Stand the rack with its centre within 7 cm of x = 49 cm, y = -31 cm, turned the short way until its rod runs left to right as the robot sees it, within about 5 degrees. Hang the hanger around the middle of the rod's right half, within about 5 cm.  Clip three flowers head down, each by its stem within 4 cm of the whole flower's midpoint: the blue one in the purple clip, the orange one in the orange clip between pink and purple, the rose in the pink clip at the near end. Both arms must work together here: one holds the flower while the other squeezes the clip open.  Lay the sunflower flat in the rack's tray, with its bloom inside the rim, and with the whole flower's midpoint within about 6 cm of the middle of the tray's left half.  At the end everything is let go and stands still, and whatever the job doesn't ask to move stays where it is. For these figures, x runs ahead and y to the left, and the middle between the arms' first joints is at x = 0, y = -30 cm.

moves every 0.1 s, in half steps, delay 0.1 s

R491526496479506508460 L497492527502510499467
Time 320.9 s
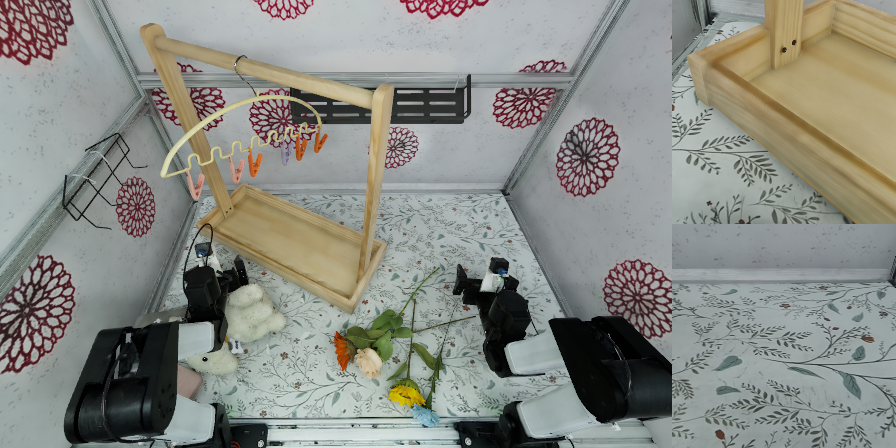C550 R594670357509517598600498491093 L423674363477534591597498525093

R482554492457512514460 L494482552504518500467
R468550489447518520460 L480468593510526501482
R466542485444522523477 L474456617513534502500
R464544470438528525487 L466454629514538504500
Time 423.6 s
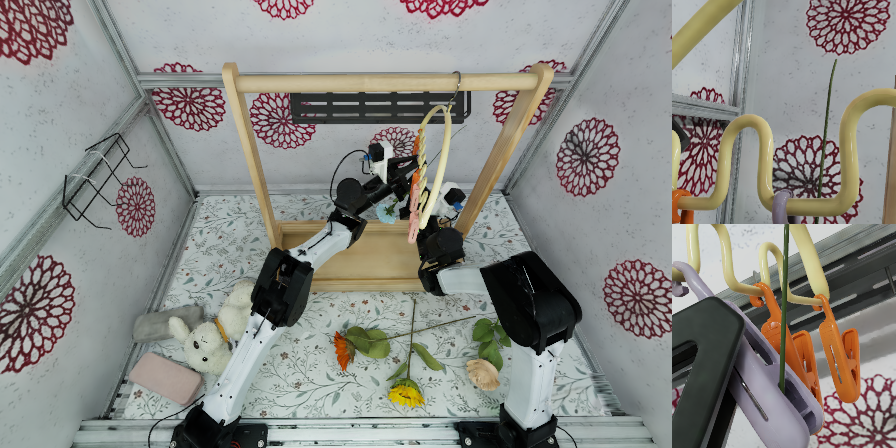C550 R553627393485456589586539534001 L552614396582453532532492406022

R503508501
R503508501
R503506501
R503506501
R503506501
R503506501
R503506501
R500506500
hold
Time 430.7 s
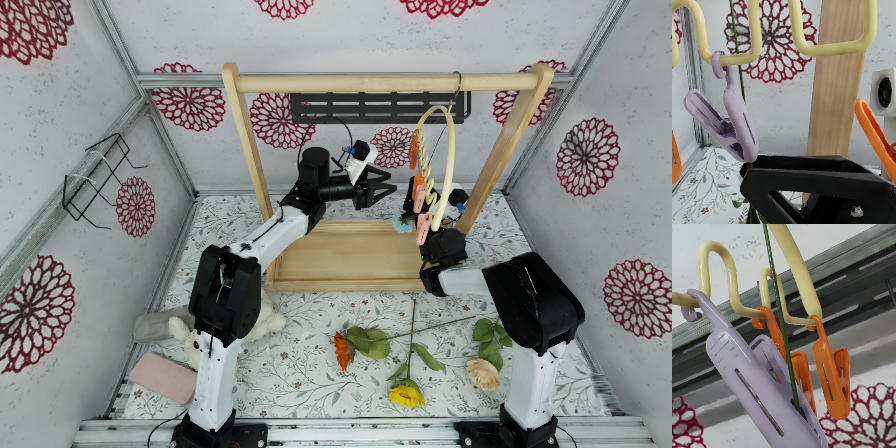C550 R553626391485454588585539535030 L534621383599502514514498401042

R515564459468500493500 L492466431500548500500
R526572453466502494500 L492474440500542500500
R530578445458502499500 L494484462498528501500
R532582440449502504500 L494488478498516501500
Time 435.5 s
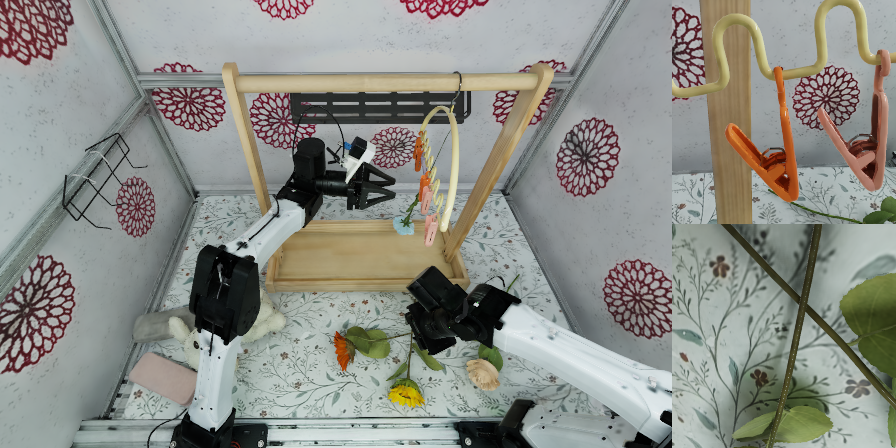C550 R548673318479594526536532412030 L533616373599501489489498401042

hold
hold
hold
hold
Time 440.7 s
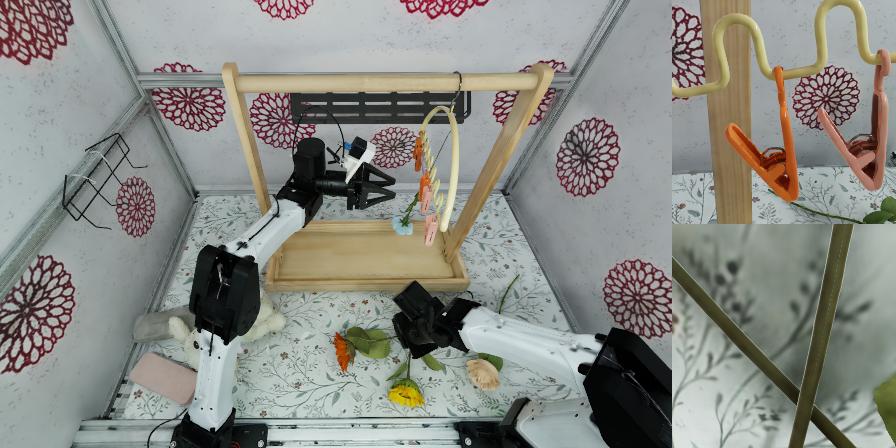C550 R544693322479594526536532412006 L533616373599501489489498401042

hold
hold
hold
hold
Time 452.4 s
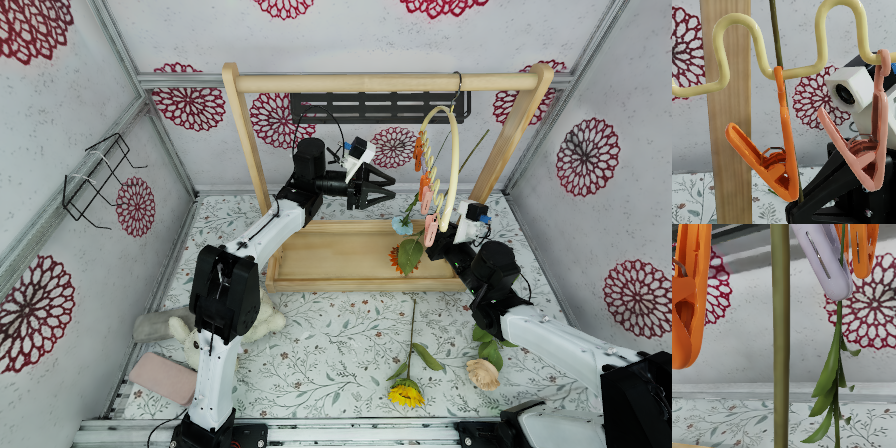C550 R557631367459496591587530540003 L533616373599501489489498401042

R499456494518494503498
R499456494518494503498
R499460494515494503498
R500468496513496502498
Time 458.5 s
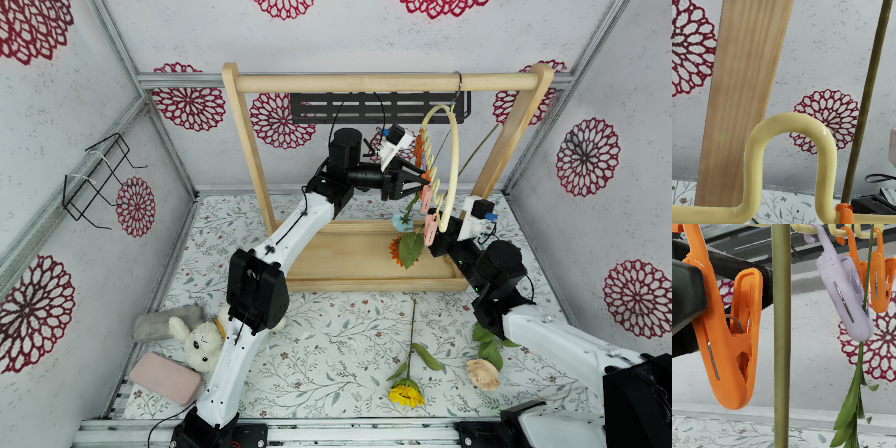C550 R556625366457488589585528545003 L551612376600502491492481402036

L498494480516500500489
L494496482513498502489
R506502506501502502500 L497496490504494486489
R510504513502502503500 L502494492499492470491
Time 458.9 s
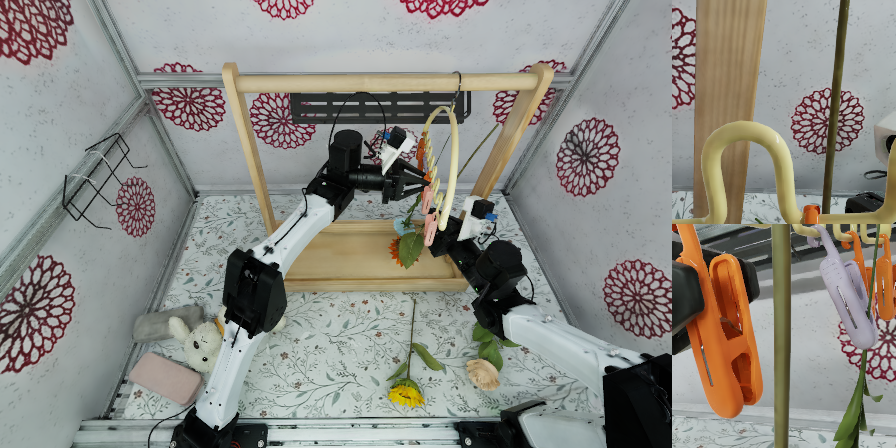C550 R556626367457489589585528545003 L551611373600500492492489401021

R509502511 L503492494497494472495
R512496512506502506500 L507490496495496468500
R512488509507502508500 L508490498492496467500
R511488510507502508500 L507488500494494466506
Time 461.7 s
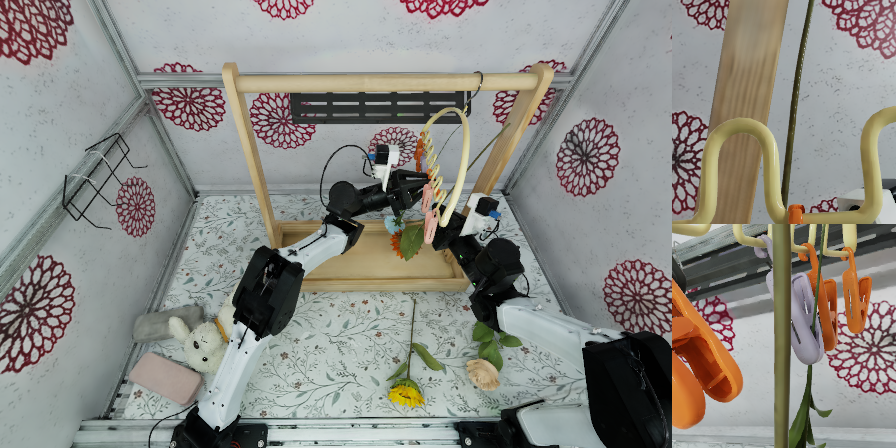C550 R560626371461484591585531542003 L553608372592460502496486401019

R496508500 L498502504
R496508500 L498502504
R496508500 L498502504
R496508500
R496506498496496498500
R495504496495496499500
R493498492487492498500
R493492488482488497500
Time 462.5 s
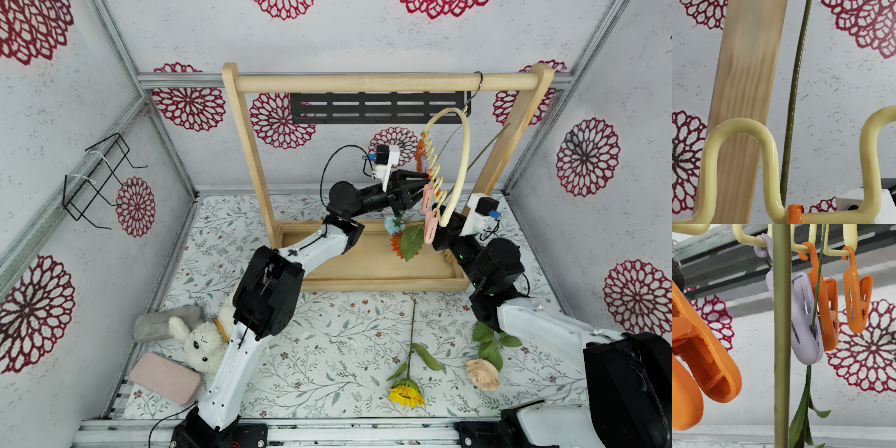C550 R560626371461485591585532542003 L553608372592461502496486401019

R492490486477486497500
R495496487476484498500
R492514491474486499500
R493526495476488498500
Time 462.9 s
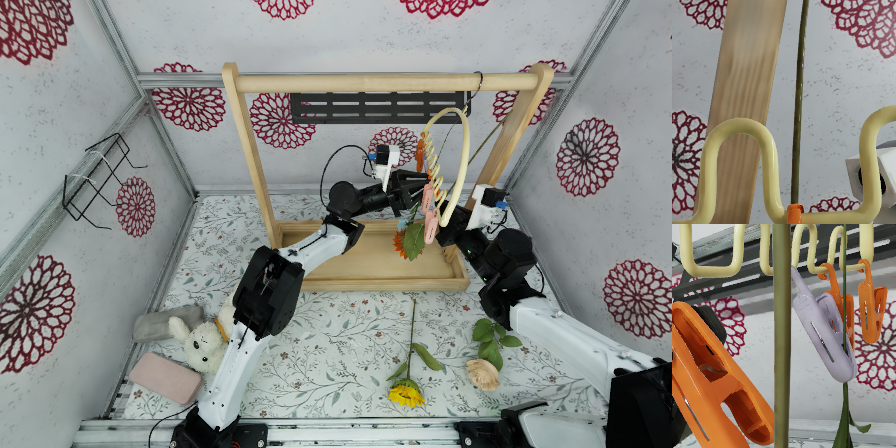C550 R560620369456490589583532544003 L553608372592461502496486401019

R493530495479492500500
R495524496486494499500
R498514497491496501500
R498506497494496501500
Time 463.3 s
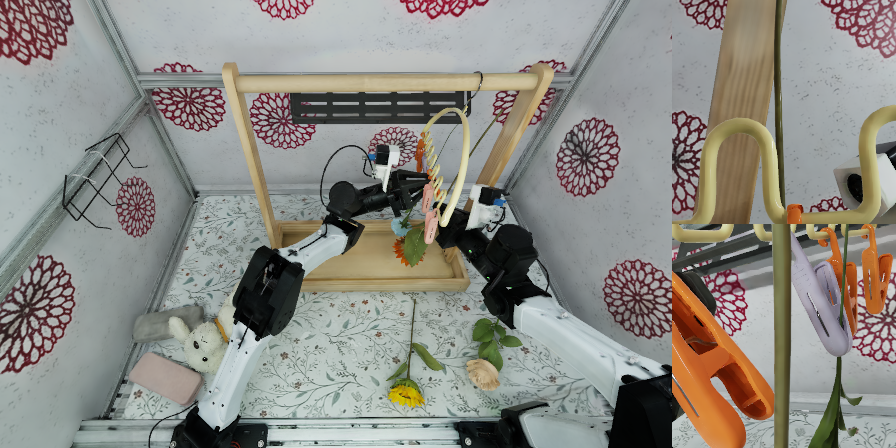C550 R559623369454497589583535544003 L553608372592461502496486401019

hold
hold
hold
hold
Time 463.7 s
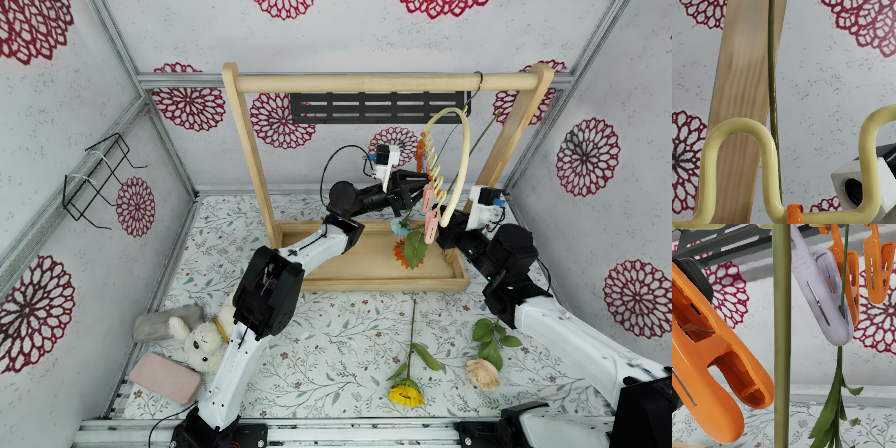C550 R559624369453499588582536544003 L553608372592461502496486401019

hold
hold
hold
hold
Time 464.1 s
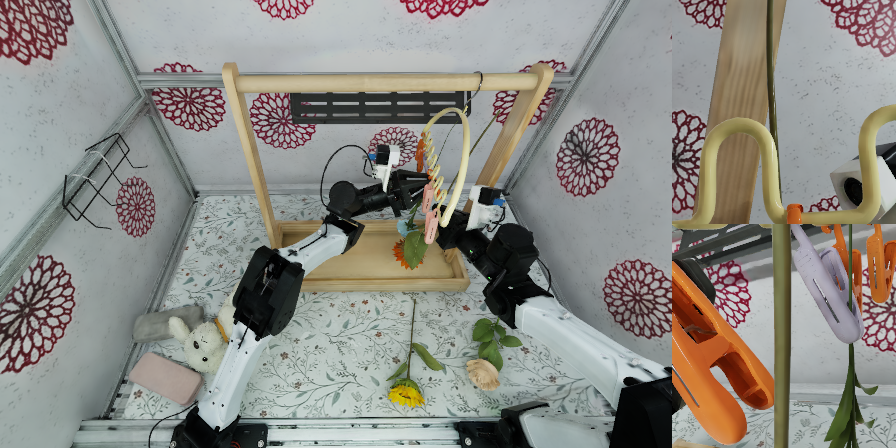C550 R559624369453499588582536545003 L553608372592461502496486401019

hold
hold
hold
hold
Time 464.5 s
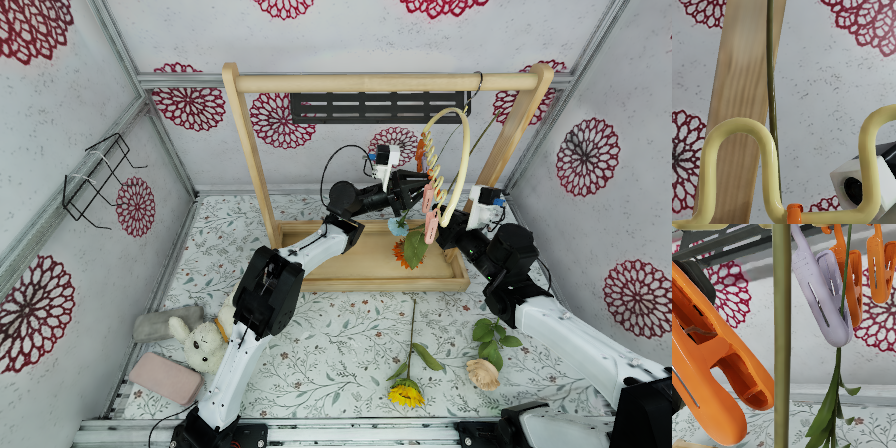C550 R559624369453499588582536545003 L553608372592461502496486401019

hold
hold
hold
hold
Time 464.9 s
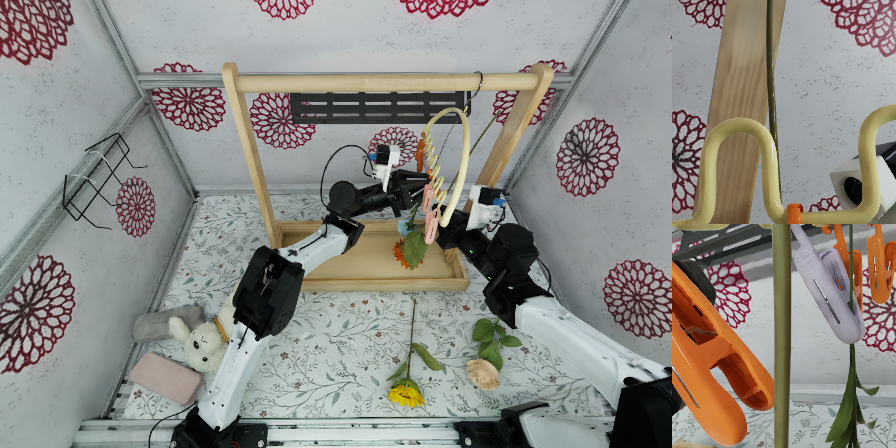C550 R559624369453499588582536545003 L553608372592461502496486401019

hold
hold
hold
hold
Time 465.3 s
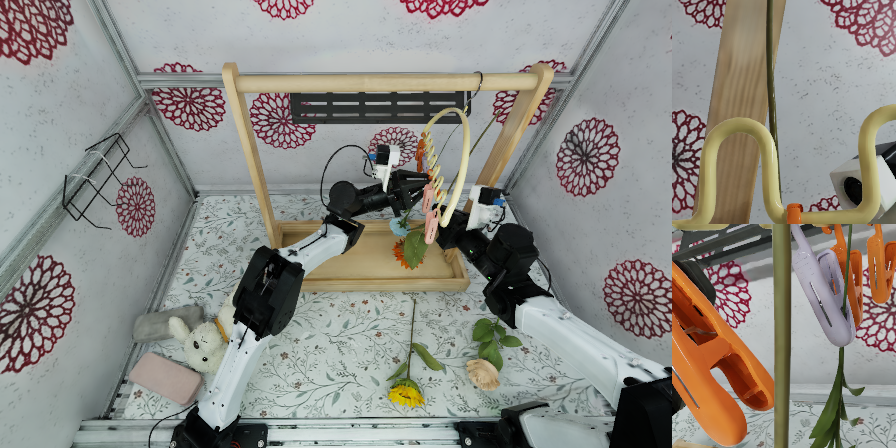C550 R559624369453499588582536545003 L553608372592461502496486401019

hold
hold
hold
hold
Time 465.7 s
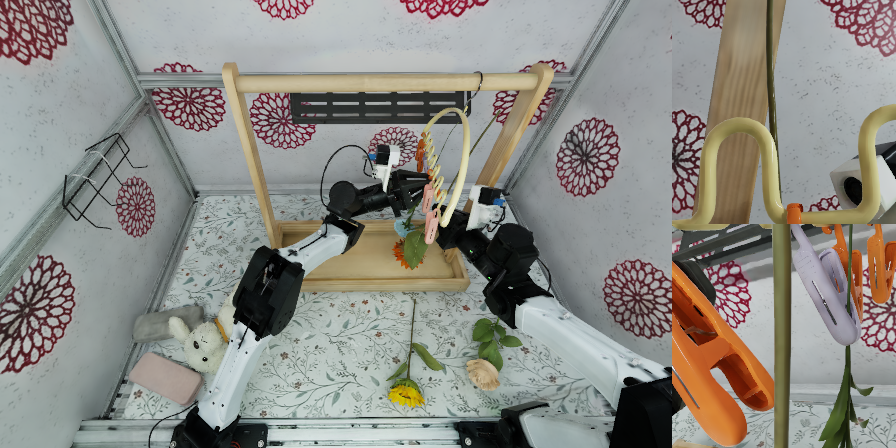C550 R559624369453499588582536545003 L553608372592461502496486401019

hold
hold
hold
hold
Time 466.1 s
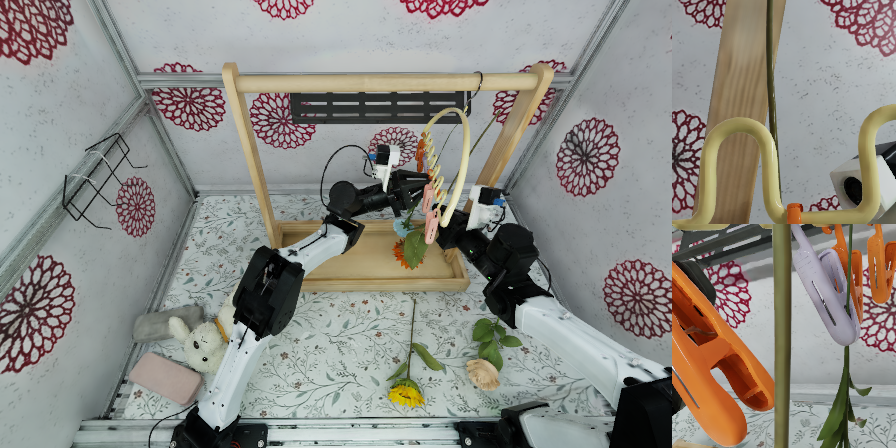C550 R559624369453499588582536545003 L553608372592461502496486401019

hold
hold
hold
hold
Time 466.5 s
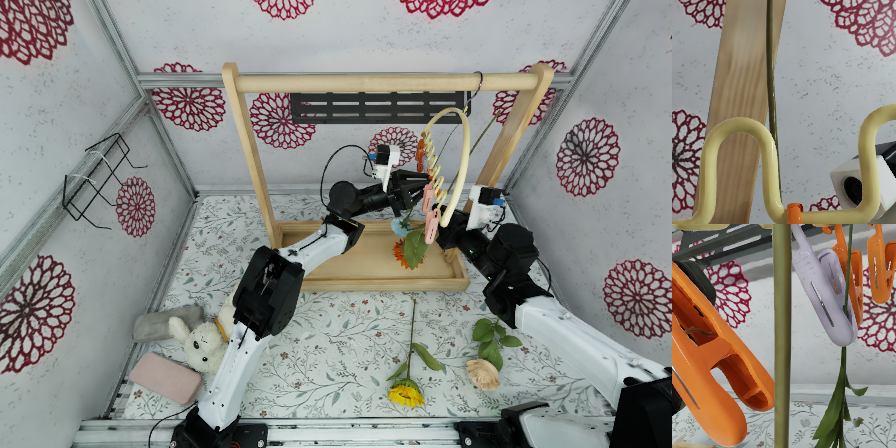C550 R559624369453499588582536545003 L553608372592461502496486401019

hold
hold
hold
hold
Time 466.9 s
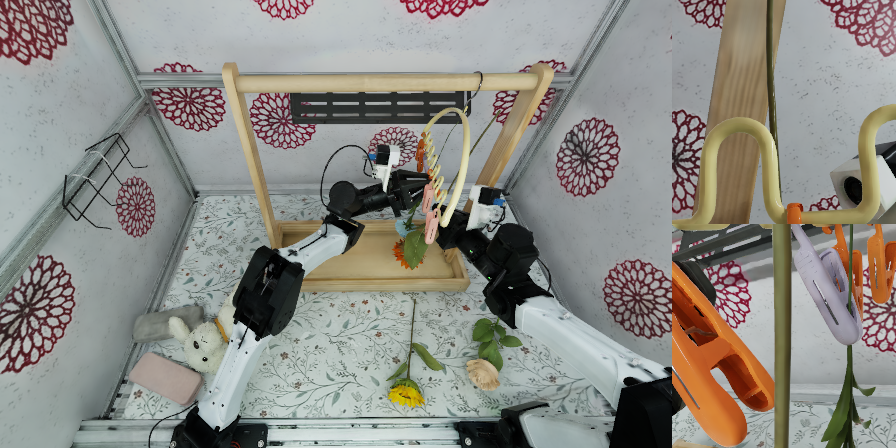C550 R559624369453499588582536545003 L553608372592461502496486401019

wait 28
R495500503504498500500
R491498505507494500500
R488498507507494500500
R483504507503494498500
R482506506
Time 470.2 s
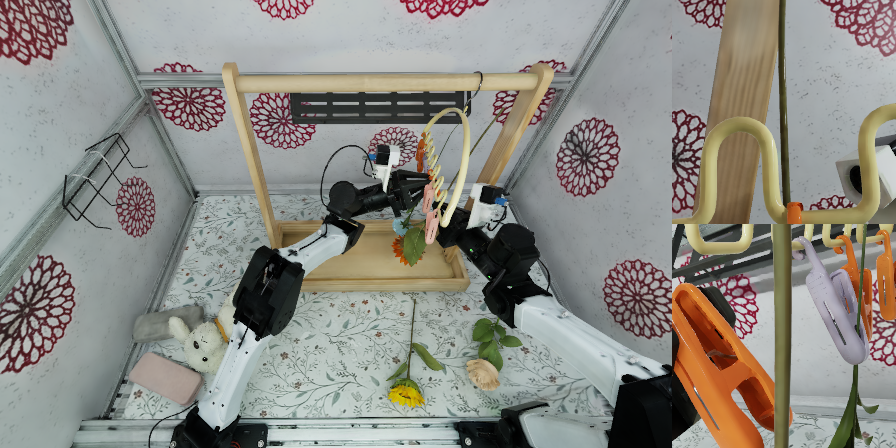C550 R558621369452495587581535547003 L553608372592461502496486401019

R480504505
R480504505
R476508503
R478510501
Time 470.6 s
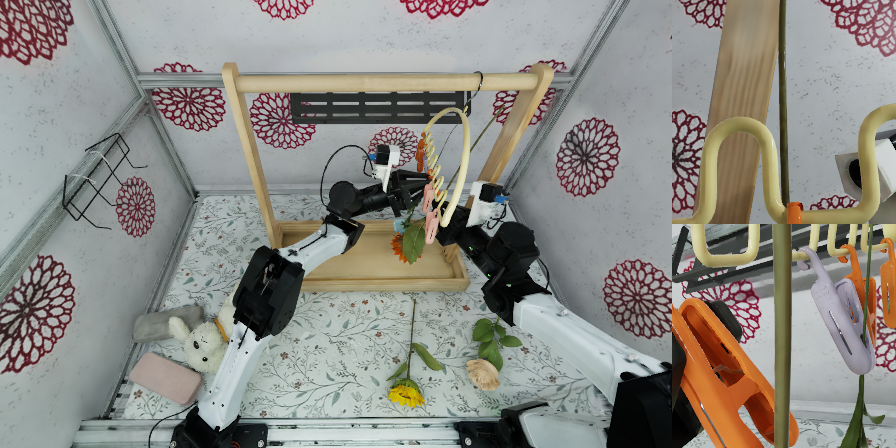C550 R558620369451494587581535547003 L553608372592461502496486401019

R480508502
R483506503
R485506502
R485506502
R485506502
R487506501
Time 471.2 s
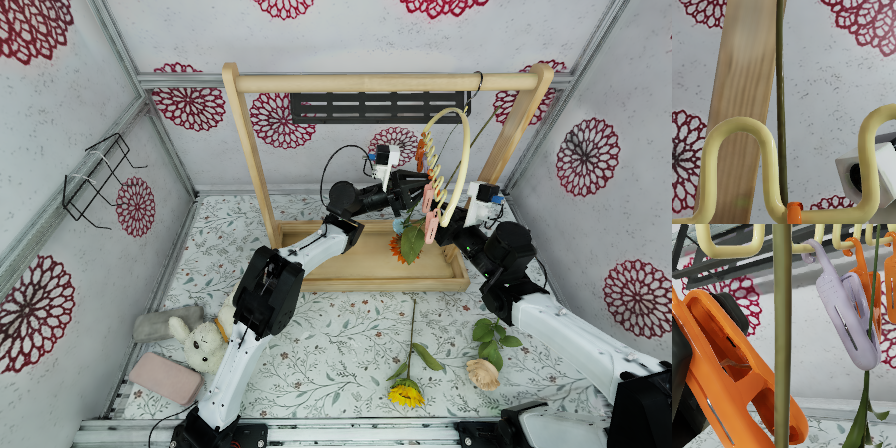C550 R556621369451495587581535547003 L553608372592461502496486401019

R492504502
R499504503
R501506502
R503504501
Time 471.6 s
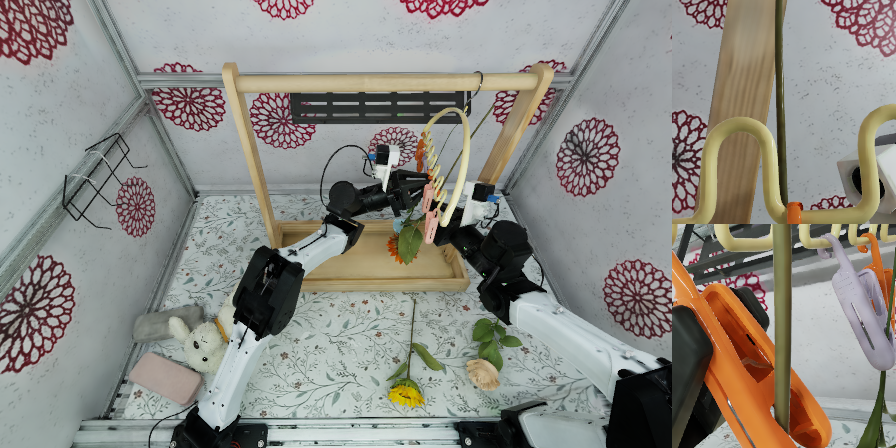C550 R555621369450495586581534549003 L553608372592461502496486401019

R503504501
R503504501
R503504501
R503504501
R503504501
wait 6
L502504508478510501524
L505508516456520500524
L507512508461520500514
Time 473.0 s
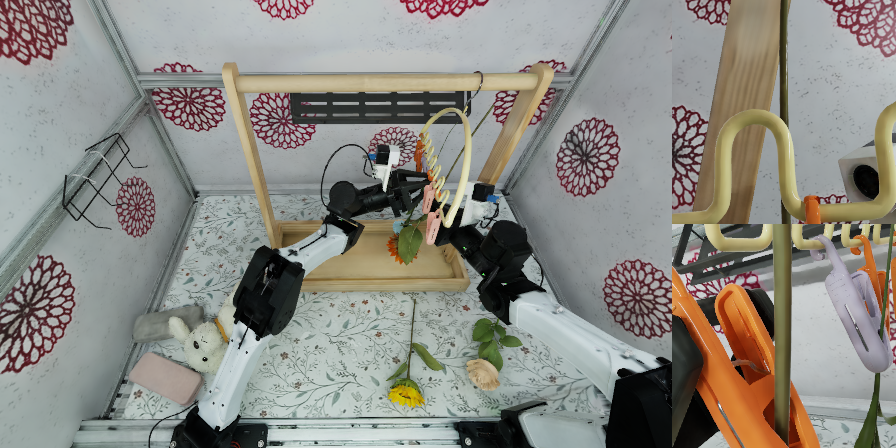C550 R555621369449495586580534549003 L554611374593462502493477403041

L506502494476514495500
L505500485485508495500
L505506485490504494500
L503506489494502497500
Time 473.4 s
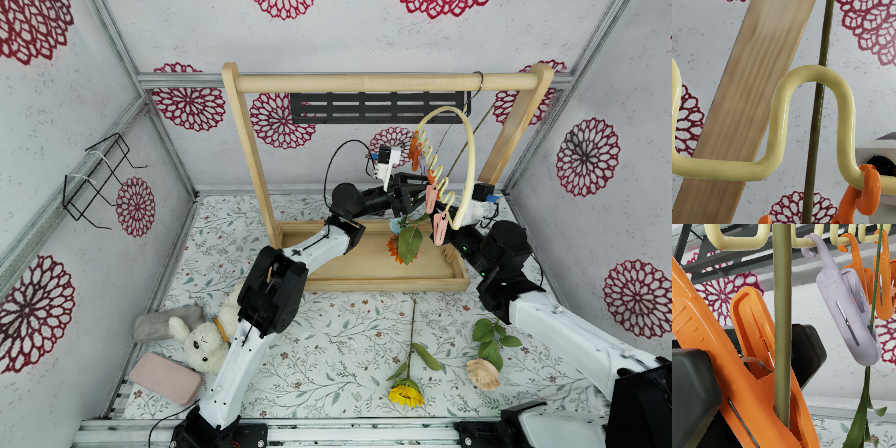C550 R555621370450495587581534548003 L555614373593463501487465407042

L500498493
L482492492503500494500
L464496491506500494500
L452508489511500503500
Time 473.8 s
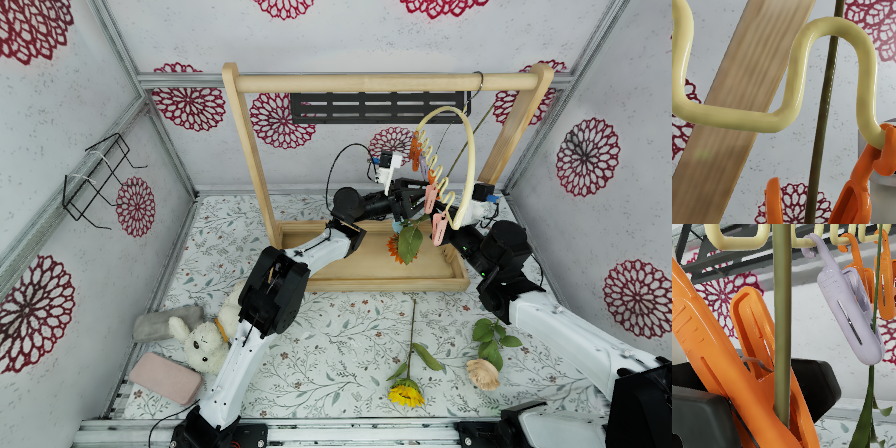C550 R555621370450495587581534548003 L555618372593464501486462409042

L441504491518502510500
L428488491533504525500
L421462488549506536500
L415438478561508541500
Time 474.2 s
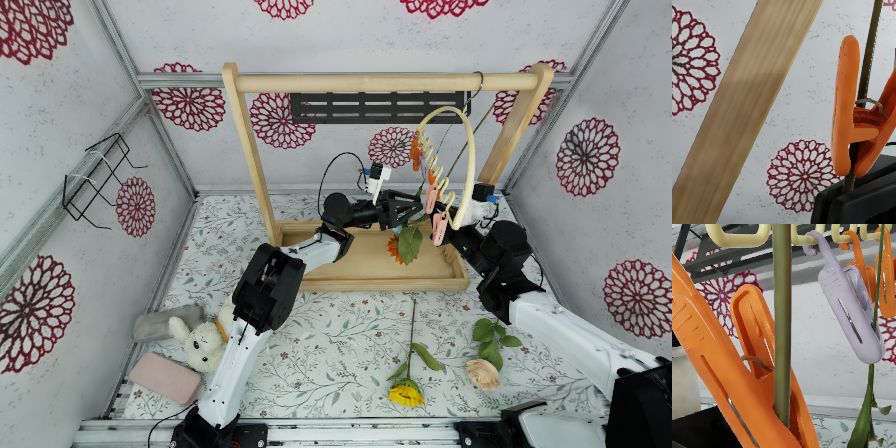C550 R555621370450495587581534548003 L547628375598478498490462408042

L414434472566510542500
L429436474561508534500
L447440480555504523500
L468454482540504513500
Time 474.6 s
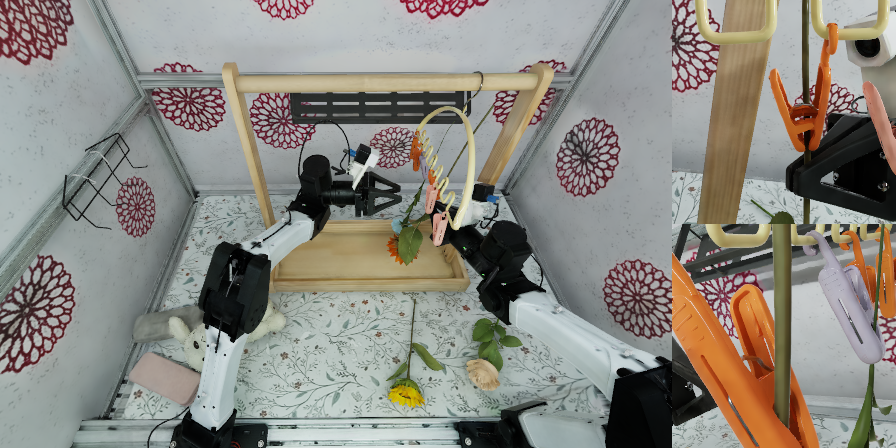C550 R555621370450495587581534548003 L536620375600498493492487401042

L482466481526502505500
L488464479519502501500
L489454481517500497500
L490450483517500497500
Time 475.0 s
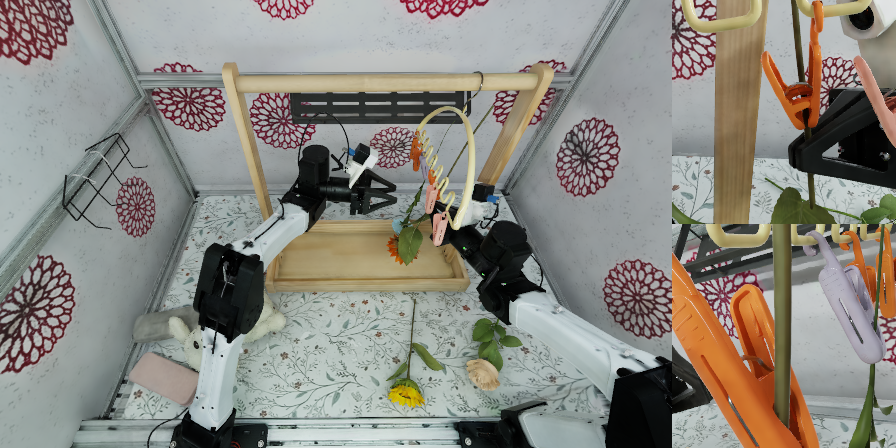C550 R555621370450495587581534548003 L535622375600503491492491401042

L490448483516500495500
L491448484516500495500
L491458489513500495500
L495476496508500498500
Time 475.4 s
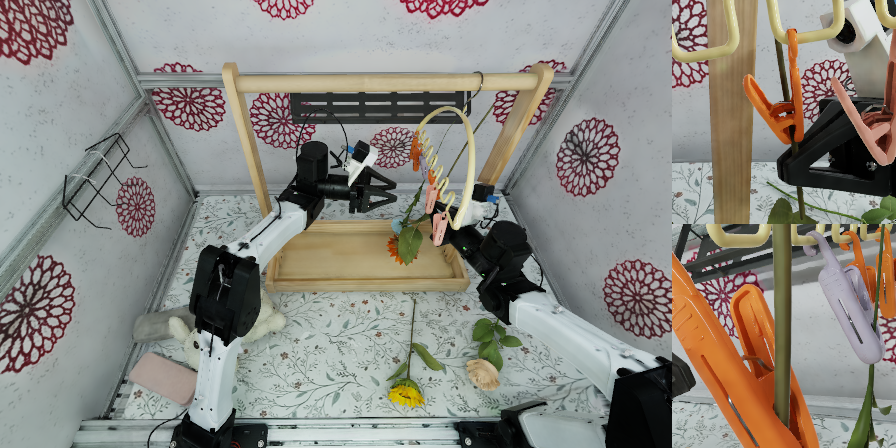C550 R555621370450495587581534548003 L534617373600502491491496400042

L498494501
L500502504
L500508504
L500508504
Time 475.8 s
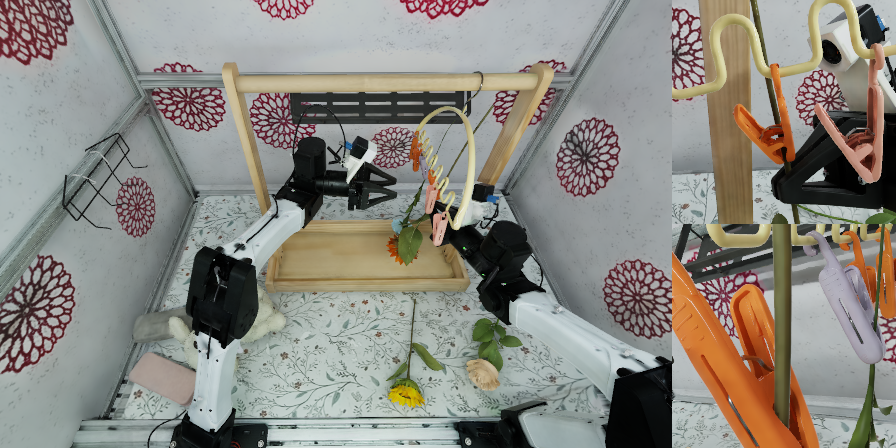C550 R555621370450495587581534548003 L533614372600501491491499400042

L500506504
L502506503
L502508503
L502508503
L502508503
L502510503
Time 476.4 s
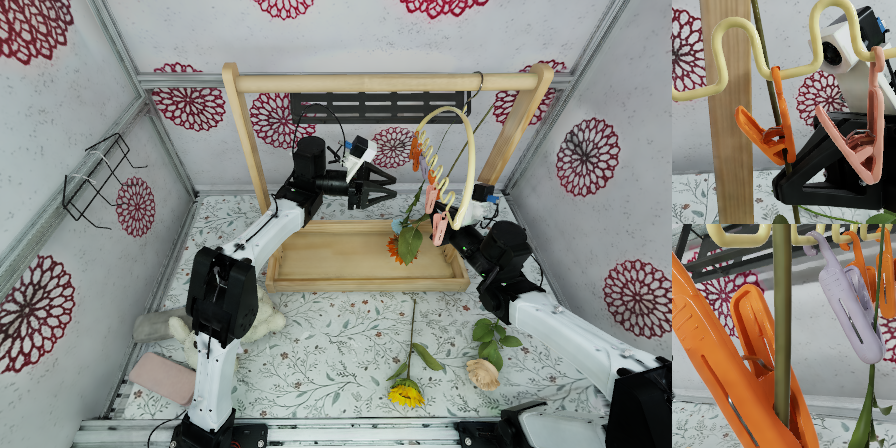C550 R555621370450495587581534548003 L533614372600501491491499400042

L502508503
L502508503
L502508503
L502508503
L502508503
L501506502
L501506502
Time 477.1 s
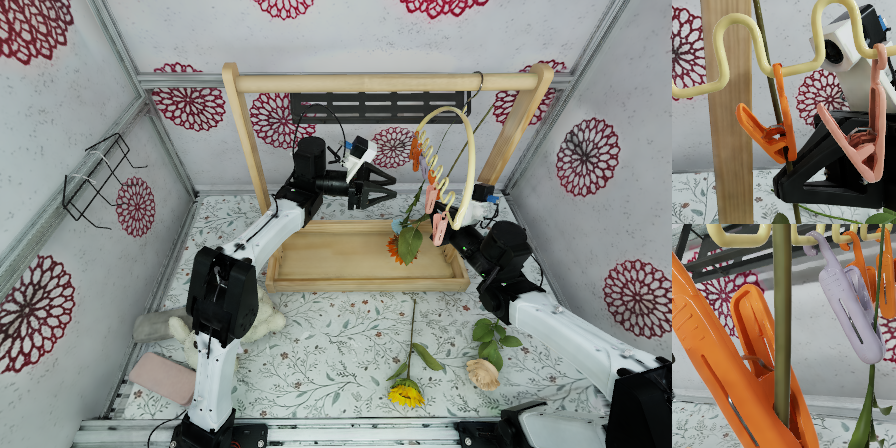C550 R555621370450495587581534548003 L533615372600502491491498400042

hold
hold
L506490490485494502500
L509478481470490504500
L513456460453484507500
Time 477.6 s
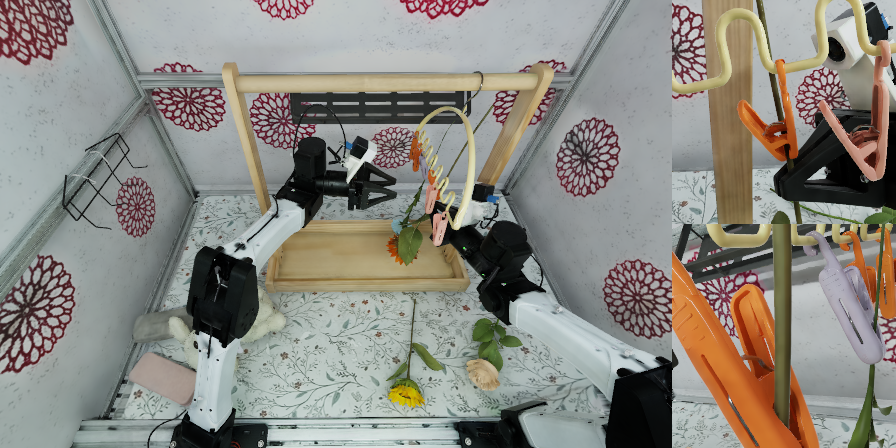C550 R555621370450495587581534548003 L533616373600502492493493400042

L516428440444478507500
L516396421442476504500
L515384415441474502500
L510396422436474501500
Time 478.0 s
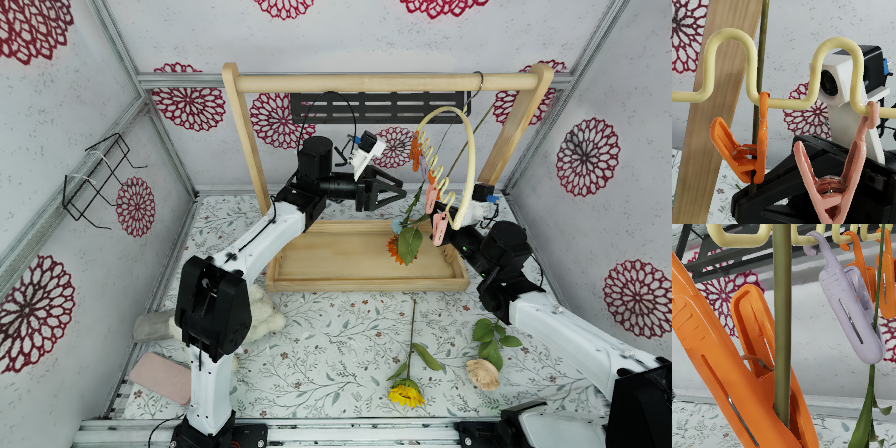C550 R555621370450495587581534548003 L537605363600505500502467405042

L509414432431472501500
L509430441428470500500
L509430444429470498500
L509424444431470494500
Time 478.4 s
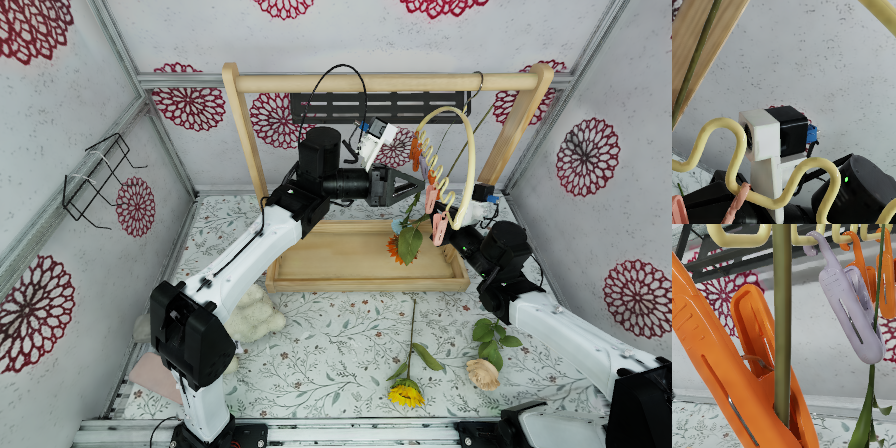C550 R555621370450495587581534548003 L540596355599507508511442419042

L508414442437470491500
L511414443442470488500
L512420442445472488500
L509436453456478489500
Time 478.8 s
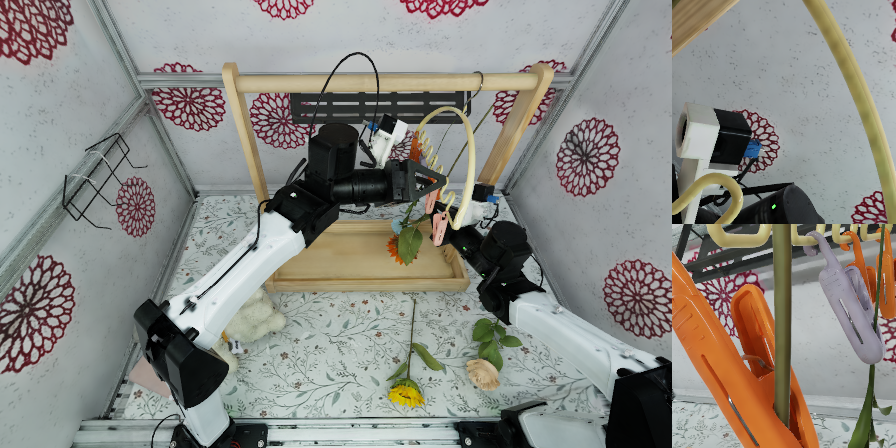C550 R555621370450495587581534548003 L546586345598510518518418445042

L503448461469484490500
L491462477482488492500
L486464485491492493500
L483462487500494493500
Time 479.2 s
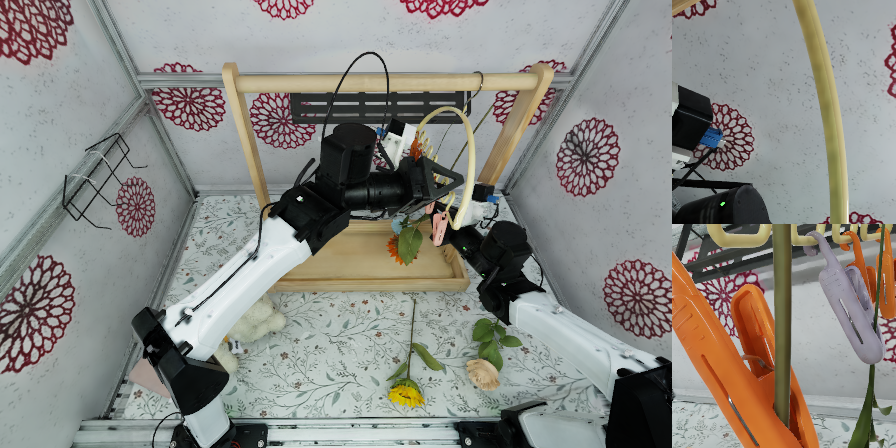C550 R555621370450495587581534548003 L549585342597512521520411459042

L484458484504496491500
L484460484505496493500
L484460484505496493500
L486464485506498494500
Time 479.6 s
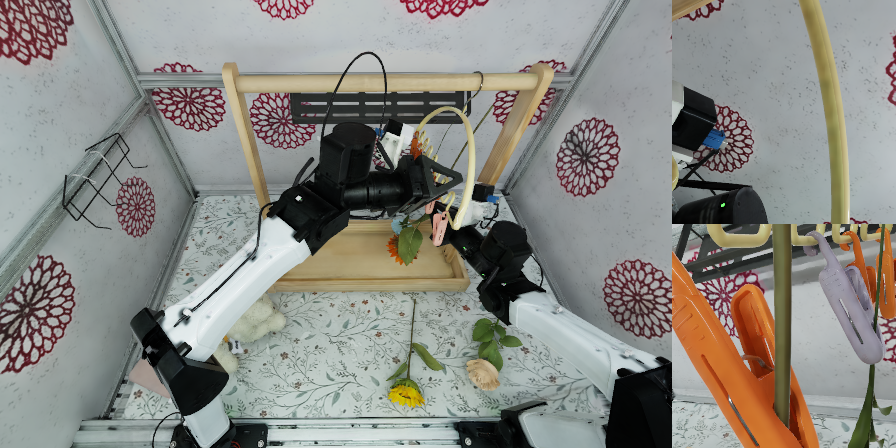C550 R555621370450495587581534548003 L548583342597511523520410460042

L490472487506500494500
L495484491
L501496497
L505502501
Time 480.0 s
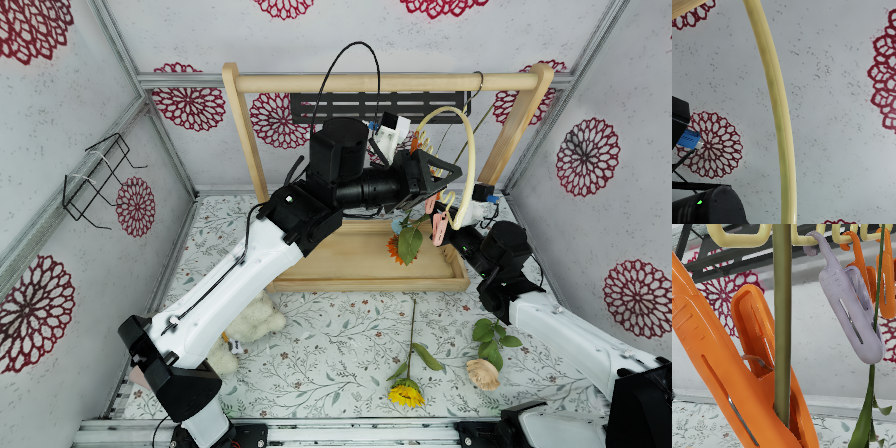C550 R555621370450495587581534548003 L546579340597508524518411458042

L504504502
L504504502
L502504503
L502506503
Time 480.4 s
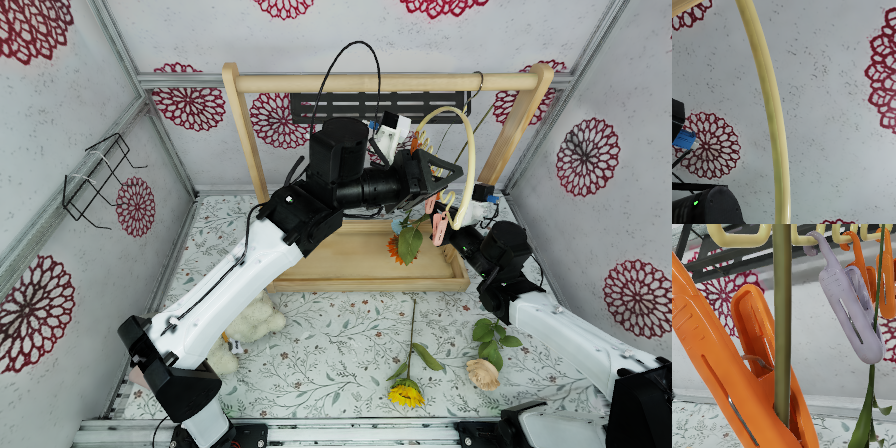C550 R555621370450495587581534548003 L546578340597508523517411458042

L502508503
L502508503
L502508503
L504510502
L504510502
L502508503
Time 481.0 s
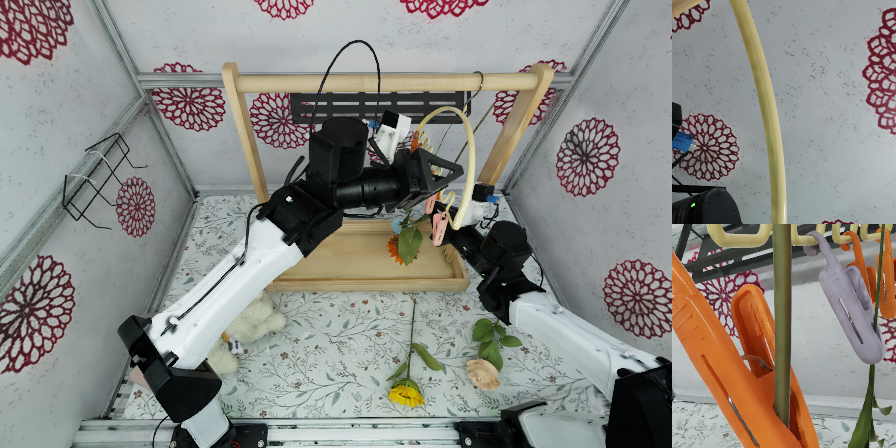C550 R555621370450495587581534548003 L546578340597507523517411457042

L502506503
L502506503
L502506503
L502504503
L523504507498500501492
L542504512498500501492
L559502514498500501495
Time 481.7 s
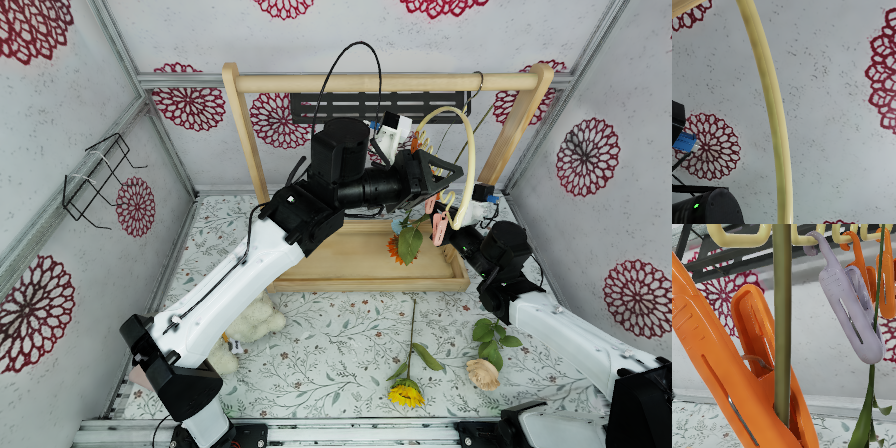C550 R555621370450495587581534548003 L549579341597507523517411457035

L564500514
L554496513496496500500
L547494512496496500500
L527496510496496500500
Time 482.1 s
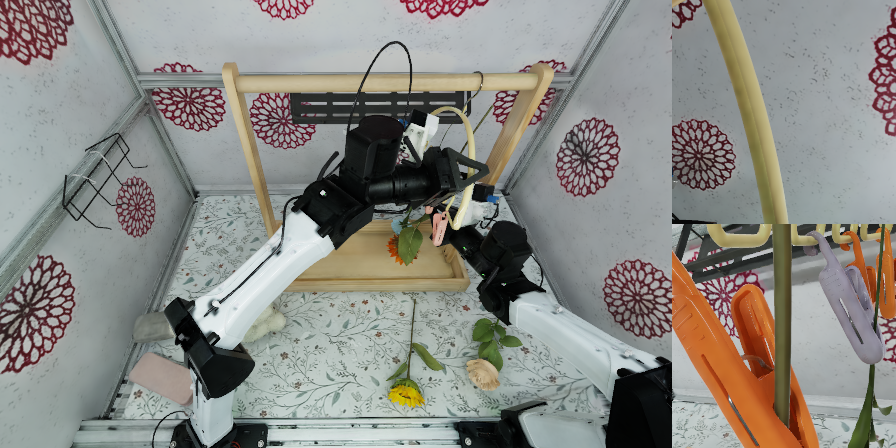C550 R555621370450495587581534548003 L560579343597507522516411457035

L510500506497496502500
L499502503495496503500
hold
L497496499
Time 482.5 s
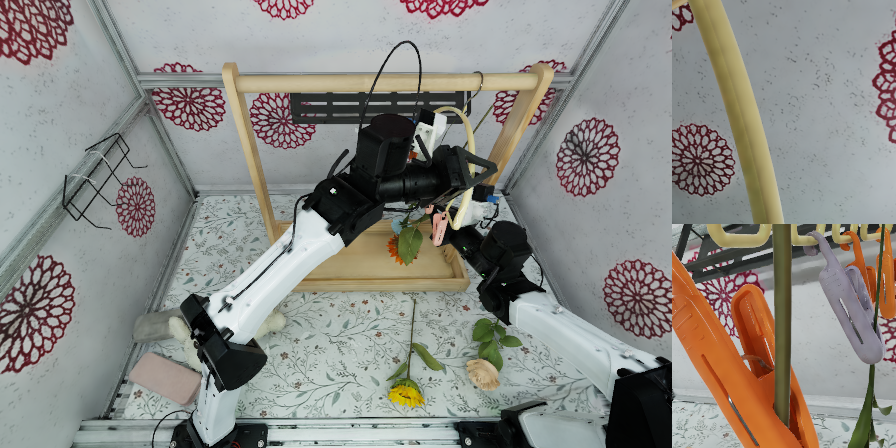C550 R555621370450495587581534548003 L561579344597508523517411458035

hold
hold
hold
L503504501
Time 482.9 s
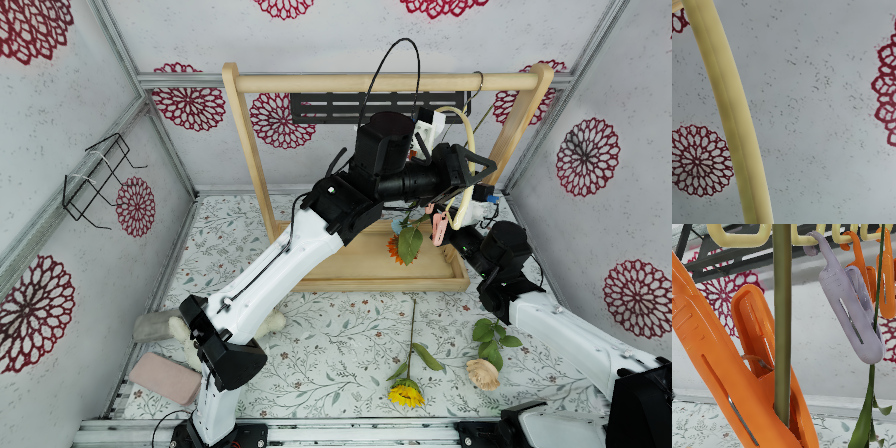C550 R555621370450495587581534548003 L561579344597508524517410459035

L503504501
hold
hold
hold
